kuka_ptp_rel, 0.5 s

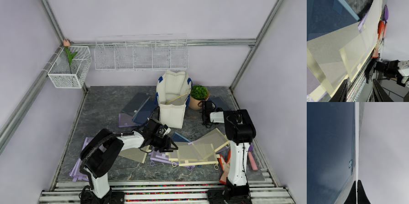R joints 4 129 73 1 64 -40, 467 -428 42, 31 -89 -34, 14 -31 94, 3. L joints -40 103 52 -1 46 -46, 225 -49 80, -16 -83 -54, -10 -53 84, 39. Camera -109 70 900, 63 -2 -78, -2 -100 0

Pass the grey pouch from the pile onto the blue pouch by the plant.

R: PTP_REL {A1 -1.39, A2 -1.46, A3 4.54, A4 -12.76, A5 -6.56, A6 4.98}
R: GRIP(42.1)
L: GRIP(39.7)
